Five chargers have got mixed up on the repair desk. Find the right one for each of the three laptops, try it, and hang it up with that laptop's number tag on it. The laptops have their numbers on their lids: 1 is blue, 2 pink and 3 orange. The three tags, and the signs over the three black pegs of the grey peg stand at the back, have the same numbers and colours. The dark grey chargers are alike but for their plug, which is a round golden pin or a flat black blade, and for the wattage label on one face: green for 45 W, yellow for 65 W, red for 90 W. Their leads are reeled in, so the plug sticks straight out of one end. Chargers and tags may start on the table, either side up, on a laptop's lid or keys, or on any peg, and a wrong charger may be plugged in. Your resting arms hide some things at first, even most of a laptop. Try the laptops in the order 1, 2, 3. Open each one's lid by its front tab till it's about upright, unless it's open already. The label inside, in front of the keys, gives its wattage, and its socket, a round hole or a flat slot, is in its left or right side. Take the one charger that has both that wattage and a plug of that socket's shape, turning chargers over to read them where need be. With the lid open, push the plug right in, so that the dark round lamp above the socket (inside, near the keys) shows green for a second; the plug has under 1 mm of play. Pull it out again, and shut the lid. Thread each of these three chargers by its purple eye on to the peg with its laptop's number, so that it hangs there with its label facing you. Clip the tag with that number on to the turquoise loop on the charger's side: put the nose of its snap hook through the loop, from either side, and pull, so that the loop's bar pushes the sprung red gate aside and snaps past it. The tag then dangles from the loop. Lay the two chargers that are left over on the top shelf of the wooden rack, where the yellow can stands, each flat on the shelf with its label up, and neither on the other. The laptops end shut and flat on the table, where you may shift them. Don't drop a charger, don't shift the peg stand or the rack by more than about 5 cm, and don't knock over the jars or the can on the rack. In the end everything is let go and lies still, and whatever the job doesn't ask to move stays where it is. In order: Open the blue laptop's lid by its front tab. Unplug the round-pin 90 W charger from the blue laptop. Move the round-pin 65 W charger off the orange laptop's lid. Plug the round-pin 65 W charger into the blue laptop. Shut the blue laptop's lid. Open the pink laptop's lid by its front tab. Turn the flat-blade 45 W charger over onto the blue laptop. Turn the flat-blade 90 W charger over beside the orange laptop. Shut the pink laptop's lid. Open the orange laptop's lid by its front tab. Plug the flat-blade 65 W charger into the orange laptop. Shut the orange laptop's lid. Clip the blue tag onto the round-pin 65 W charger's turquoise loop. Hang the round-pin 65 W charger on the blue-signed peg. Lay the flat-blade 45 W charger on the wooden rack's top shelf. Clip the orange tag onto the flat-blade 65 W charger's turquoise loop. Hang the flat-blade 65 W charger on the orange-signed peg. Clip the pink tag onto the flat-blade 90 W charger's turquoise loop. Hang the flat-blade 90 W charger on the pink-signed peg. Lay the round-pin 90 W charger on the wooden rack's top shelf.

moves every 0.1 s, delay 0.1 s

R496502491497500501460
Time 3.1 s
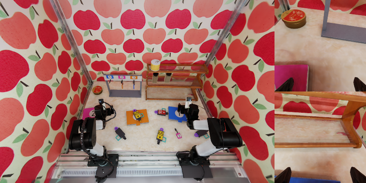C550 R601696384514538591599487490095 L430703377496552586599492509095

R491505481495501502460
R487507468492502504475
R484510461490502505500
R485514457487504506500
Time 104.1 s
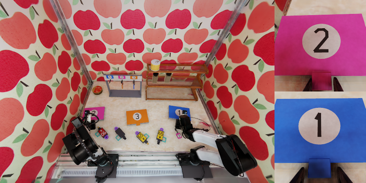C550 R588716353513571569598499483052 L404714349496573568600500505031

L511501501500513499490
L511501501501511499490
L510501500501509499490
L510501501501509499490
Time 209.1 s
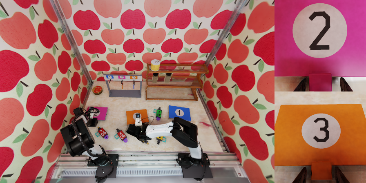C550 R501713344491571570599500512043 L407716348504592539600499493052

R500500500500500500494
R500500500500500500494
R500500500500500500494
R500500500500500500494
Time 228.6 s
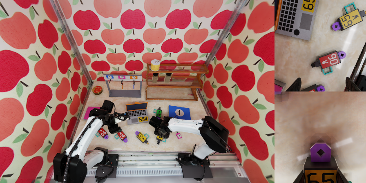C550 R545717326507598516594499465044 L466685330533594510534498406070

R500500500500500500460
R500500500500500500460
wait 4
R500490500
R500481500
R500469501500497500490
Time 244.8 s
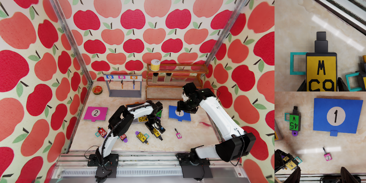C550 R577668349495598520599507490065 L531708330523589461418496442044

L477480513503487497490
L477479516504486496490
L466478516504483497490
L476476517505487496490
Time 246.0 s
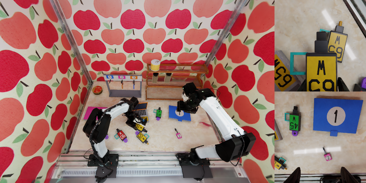C550 R577668349495598520599507490065 L498702336536589473450493414044

L475489516506488497490
L472492516506488498490
L462495516505485498490
L472492516505488498490
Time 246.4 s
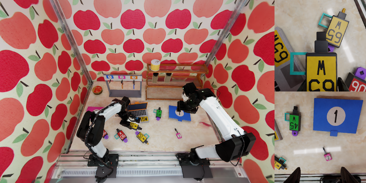C550 R577668349495598520599507490065 L485702339540589479467493406044

L473494516506489498490
L471497516506490498490
L462500516506487499490
L471497515507490499490
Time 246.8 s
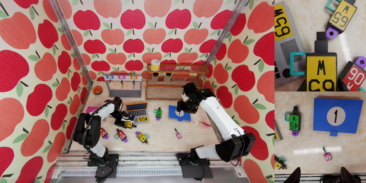C550 R577668349495598520599507490065 L474705341542589484481492402044

L472497516507491499490
L469499517507490499490
L460503518507487500490
L469501515506490500490
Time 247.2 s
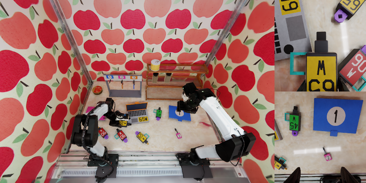C550 R577668349495598520599507490065 L463707344545589492496493400044

L471503516506491500490
L471504517506491501490
L468507516505490501490
L477505513504494501490
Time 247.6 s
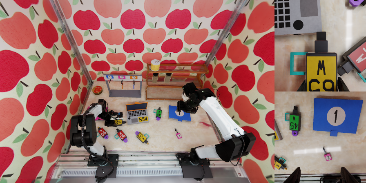C550 R577668349495598520599507490065 L454709346545589499508495400044

L489507513504498501490
L496509514504500501490
L498508513504500501490
L500506514504500501490
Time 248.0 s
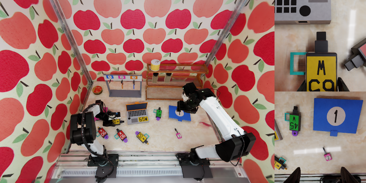C550 R577668349495598520599507490065 L452713348545589500511495401044

L502503515504500501490
L503501515503500501490
L504500515
L504498516503499501490
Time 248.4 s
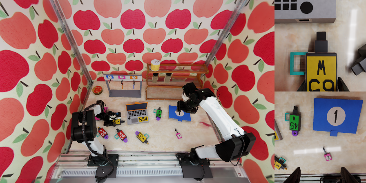C550 R577668349495598520599507490065 L452715349545589500510495401044

L503496518504499501490
L503495519504499501490
L503495519504499501490
L501494518505499501490
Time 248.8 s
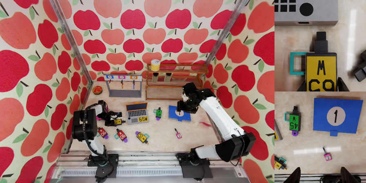C550 R577668349495598520599507490065 L454716350545589500510494401044

L500493517505499501490
L499493515504499501490
L499493514504500500490
L499493514504500500490
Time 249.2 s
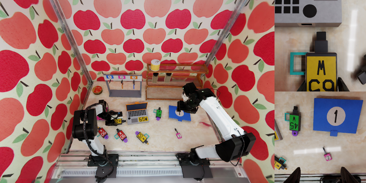C550 R577668349495598520599507490065 L454717351545589500511495401044

L499493514504500501490
L499494511504500500490
L499496507
L499498503
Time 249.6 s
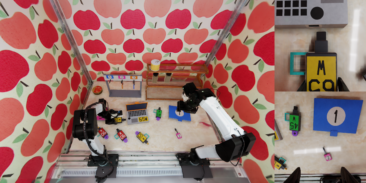C550 R577668349495598520599507490065 L454715354545589503511498401044

L500498502
L500498502
L500498501
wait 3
L501500501
L501500502
L502501504
L503502505
L504503506
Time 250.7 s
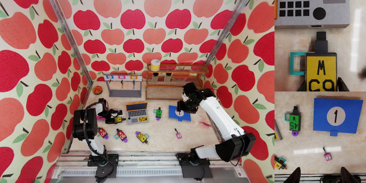C550 R577668349495598520599507490065 L454715355544590504511499401044

L505505506
L505506504
L504506503
L503504502
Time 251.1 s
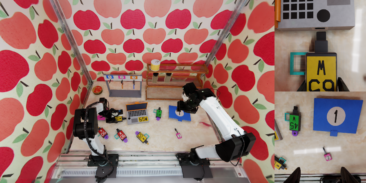C550 R577668349495598520599507490065 L455716357544590504510500401044

L502503501
L501503501
L501503500
L501503500
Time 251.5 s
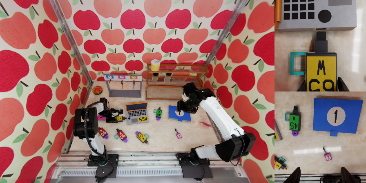C550 R577668349495598520599507490065 L455716357544590505511500401044

L501503499
hold
hold
hold
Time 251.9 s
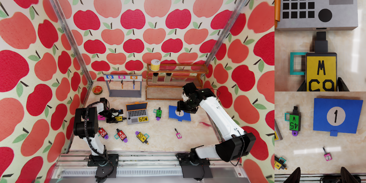C550 R577668349495598520599507490065 L455716357545589504511499401044

hold
L501500500
L502500500
L503501500
L504501500
L504501500
L504501500
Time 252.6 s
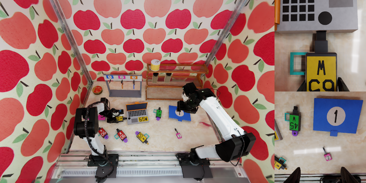C550 R577668349495598520599507490065 L457716357545589504511499401044

L505501500
L507501500
L509500500
L510500500
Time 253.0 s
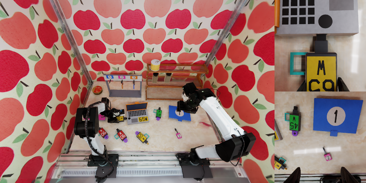C550 R577668349495598520599507490065 L459717357545589503510499401044

L506500500
L504500500
L504500500
L504500499
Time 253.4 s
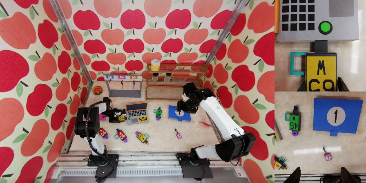C550 R577668349495598520599507490065 L460717358545589503511498401044

L503500500
L503500500
L503500500
L503500500
L503500500
L503500500
L502500499
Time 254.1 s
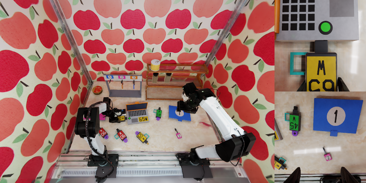C550 R577668349495598520599507490065 L461717358544590503512498401044

hold
hold
hold
hold
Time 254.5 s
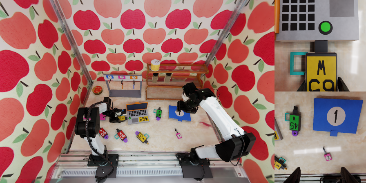C550 R577668349495598520599507490065 L461717358544590504512498401044

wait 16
L498500499499499500490
L496500499
L493501499
L491501498
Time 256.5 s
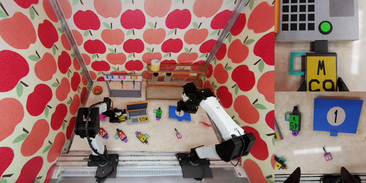C550 R577668349495598520599507490065 L461717358545589504511499401044

L488501498
L485501498
L481501497
L481501498
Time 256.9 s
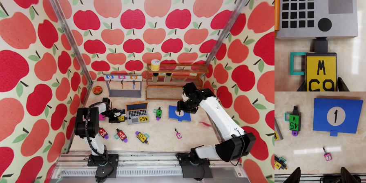C550 R577668349495598520599507490065 L459717357545589504511499401044

L486501499
L487501499
L487501500
L484501500
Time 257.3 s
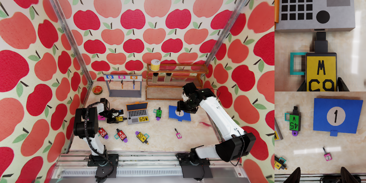C550 R577668349495598520599507490065 L456716356546589504511499401044

L485501501
L486501501
L486501502
L488501502
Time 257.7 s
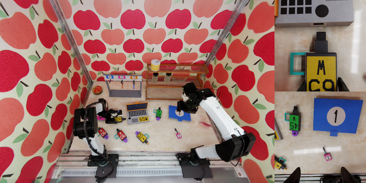C550 R577668349495598520599507490065 L454716356547588504511499401044

L490501503
L492501504
L492501504500499503490
L492501504500498503490
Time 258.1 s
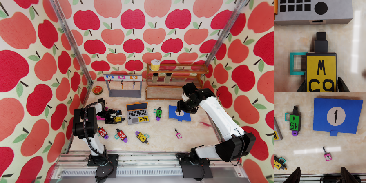C550 R577668349495598520599507490065 L453716355547588504510499401044

L492501504500498503490
L493501504
L495502503
L496502501
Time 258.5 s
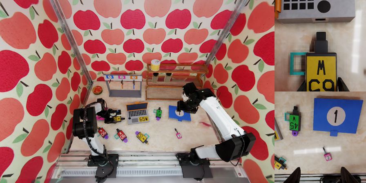C550 R577668349495598520599507490065 L452716356546589505511500401044

L497503499
L498502499
L499501500
hold
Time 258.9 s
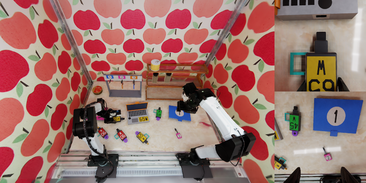C550 R577668349495598520599507490065 L451717356544590504511499401044

hold
hold
L500500500499500499490
L500500500499500498490
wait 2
L501500499500501499522
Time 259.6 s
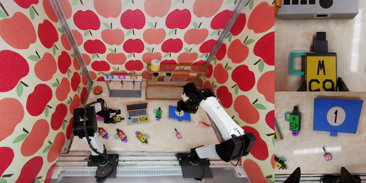C550 R577668349495598520599507490065 L451717356545589504512498401044

L501500499500501499522
L501500499500501499520
hold
L502499500
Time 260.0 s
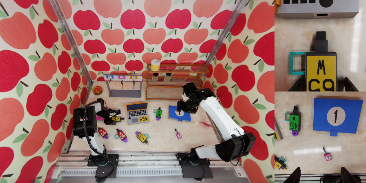C550 R577668349495598520599507490065 L451717356545589504512498401065

L502499500
hold
hold
hold
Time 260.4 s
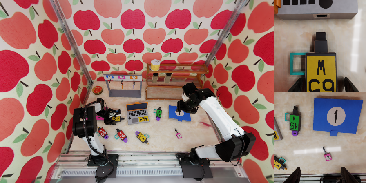C550 R577668349495598520599507490065 L451717356546589504512498401065

hold
R489501503502499500487 L497491499
R478501505503497500487 L493481499
R465502509505496499492 L489470498500498500505
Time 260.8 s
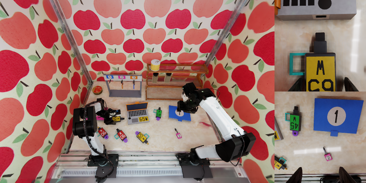C550 R575668349494598520599508491056 L451716356546589503511497401065

R460503513507498499500 L488461497500497501505
R458503518508499498500 L488456495500496501500
R472501517507502499500 L493467494500497501500
R472499518508502499500 L494473491498493502500
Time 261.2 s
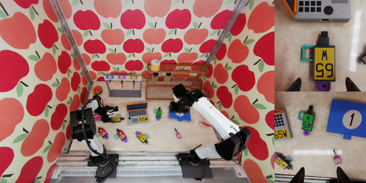C550 R560669350492597525600508500052 L447704357546589506515499401070

R470499518509502498500 L495475488496489503500
R461499519510500498500 L493471489496485505500
R470500516508501498500 L493476494498487505500
R472500517508502498500 L492485494498486506500
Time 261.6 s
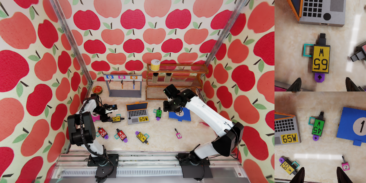C550 R551669353492595530600507503052 L447698355545589507522497402070

R469499518509502498500 L491494493496484506500
R460500519510500498500 L491498492496482507500
R470501516508500499500 L492500492496485506500
R471501517508501498500 L492502493497485507500
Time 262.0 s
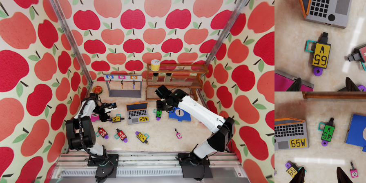C550 R539670356492593536600506506052 L445695353541591510536494407070

R469499518509501498500 L491502495497483507500
R459499520511500498500 L490502494498481508500
R469501514508500499500 L491501497499485507500
R470501515508501498500 L491501498500485508500
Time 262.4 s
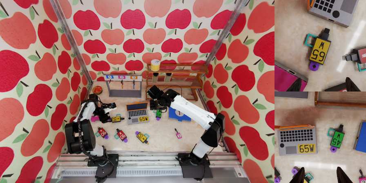C550 R528670359492591541599505509052 L444695351536592512549492413070

R468499517509501498500 L491502498499484508500
R459499519511500498500 L490503496499482508500
R470503513508500498500 L491501498500485507500
R472503513508500498500 L490501498500485507500
